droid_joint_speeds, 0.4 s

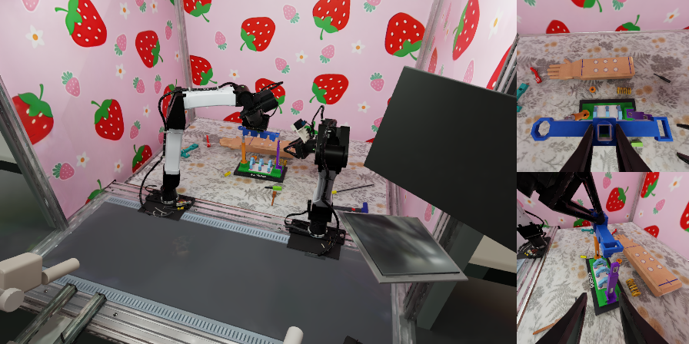R joints 7 74 41 -12 -61 -41, 275 -125 182, 24 91 -34, 97 -26 0, 44. L joints -58 102 101 -65 -36 -50, 297 15 238, 67 4 -74, 1 -100 -4, 28. Camera -871 -350 872, 78 25 -58, 30 -95 0

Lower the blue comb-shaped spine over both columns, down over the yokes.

[0.00, 0.00, 0.00, 0.00, 0.00, 0.00, 0.53, 0.00, -0.02, -0.10, 0.05, 0.00, 0.01, 1.00]
